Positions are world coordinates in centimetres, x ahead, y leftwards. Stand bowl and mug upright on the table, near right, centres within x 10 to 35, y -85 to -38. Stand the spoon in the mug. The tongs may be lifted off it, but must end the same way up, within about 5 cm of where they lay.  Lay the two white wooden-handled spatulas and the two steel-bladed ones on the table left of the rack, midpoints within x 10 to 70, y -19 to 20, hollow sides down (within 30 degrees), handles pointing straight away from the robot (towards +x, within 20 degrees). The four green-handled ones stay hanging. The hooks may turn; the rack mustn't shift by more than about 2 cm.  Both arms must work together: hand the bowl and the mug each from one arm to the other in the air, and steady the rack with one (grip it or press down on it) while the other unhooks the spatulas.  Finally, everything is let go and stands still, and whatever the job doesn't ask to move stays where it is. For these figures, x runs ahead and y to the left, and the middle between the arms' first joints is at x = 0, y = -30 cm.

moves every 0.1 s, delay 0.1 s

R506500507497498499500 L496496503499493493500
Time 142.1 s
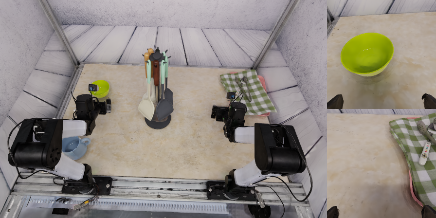C556 R579691381507548588600497494089 L420686388497545589600507500090

R512500514494496499500 L491492506497486487500
R530497529488496499479 L486493511491477479485
R545495539484497499479 L482492516485472475485
R555496543479497500471 L478495514480466471479
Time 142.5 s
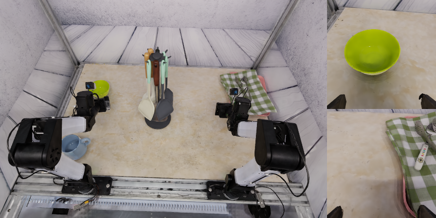C556 R586689387507552585600497494075 L418685391492550586599495512080

R556503539475496501482 L474504508475463469487
R555510533472495503473 L475514499470461468481
R553514529470495504482 L475517493467460468487
R548515523472495505479 L479516489467462471483
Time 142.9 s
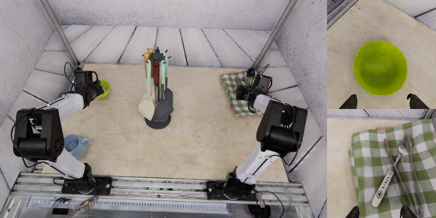C556 R609684406508565576600495493039 L412679400484568571585473545054

R544515518474495506488 L482513487468465473490
R526515506478496506493 L489513482473473480494
R513513500482496506500 L494512479477480485500
R498513491486497506500 L500512477483488491500
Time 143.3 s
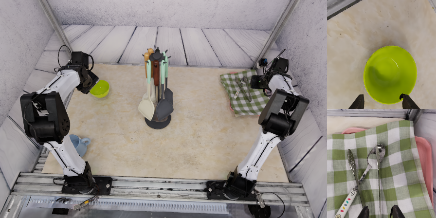C556 R627684416507577563600496494023 L406679403483586548560471574041

R493511491491497505500 L501510482488493494500
R492509491494497504500 L500507487492495497500
R494507494496498503500 L499505492495497498500
R495505497497498502500 L498503496497498499500
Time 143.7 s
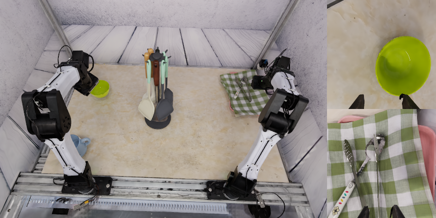C556 R627685414503582557600499495023 L407680399485592537553476581041

R496504498498498502500 L498502498497498499500
R497503499 L498502499
R498502501 L498501499
L499501498
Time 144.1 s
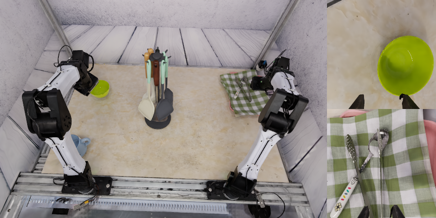C556 R626687413501583555600501496023 L407681399485592535552477582041

hold
hold
hold
hold
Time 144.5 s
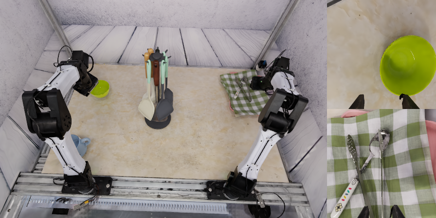C556 R626687414501583555600501497023 L406681398485593534551478583041

hold
R500504505 L498508502
R499508510501499499500 L496516503499501500500
R497518517 L492528507
R494525522501497499500 L490539510
R494529526501497499500 L491543512
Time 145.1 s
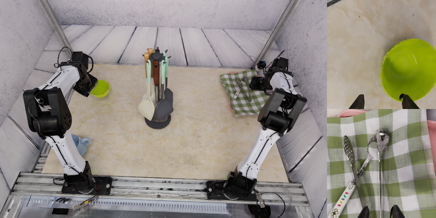C556 R626690416500584555600501497023 L405685399485593533550478584041

R495528526502498499500 L492542514
R497522523 L494533514502502501500
R498516519 L495526513503502501500
R499508516 L496518510503502501500
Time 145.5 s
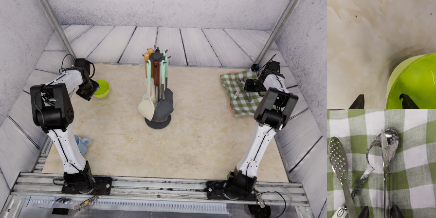C556 R625701422499584554600502500023 L402697403485594531550480584041

R499503513 L497514507
R501499507 L500506505502502501492
R503498502501501499500 L503501504502502501492
R502498500500501500494 L504500502501502501485
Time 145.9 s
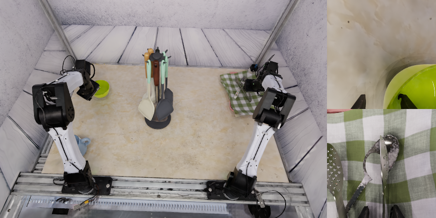C556 R626703424499583555600501500023 L402700405485593534550478584036

R502499500500501500494 L503501502501502501489
L502501502501501501494
L502501502
L502500502
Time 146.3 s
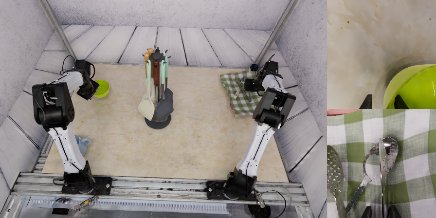C556 R626702425499583556600501500017 L402699405485593534550478584023

L502501502
R500501500500501500493 L501501501501501501489
R500501500500501500493 L501501500501501501489
L501502499500501501494
L501501498
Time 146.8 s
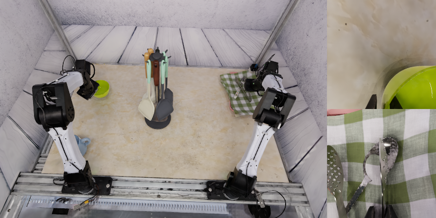C556 R626702425499583556600501500011 L402700406485592535550477583013

hold
hold
R501501499500500500490 L499499499500500500488
R501501499500500499490 L499498500500500500488
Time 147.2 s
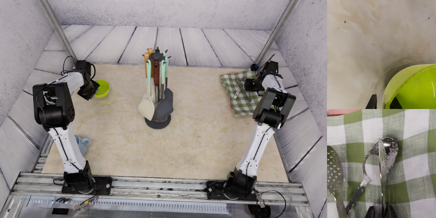C556 R626702425499583555600501500007 L402700406485592535551477583009

hold
L499499498
hold
R497494499 L497492499
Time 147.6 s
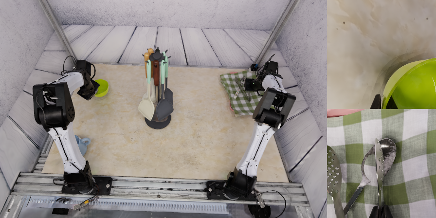C556 R626702425500583556600501500002 L402700406485592535551477583005

R494488501 L496485500
R495474501 L497472501501500500497
R495459501500499500499 L498460503
R498460501 L500462503
